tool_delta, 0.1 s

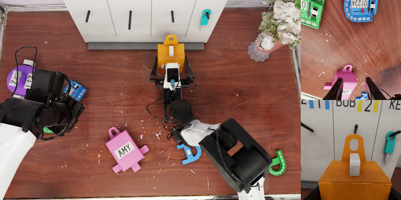R 71 718 310, -2 -11 99, 100 -5 2, 82. L -211 718 135, 18 97 18, 53 -25 81, 35. Camera 859, 1 97 24, 100 -1 0

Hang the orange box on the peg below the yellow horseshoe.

R515502501499505503459 L500500500500500500501
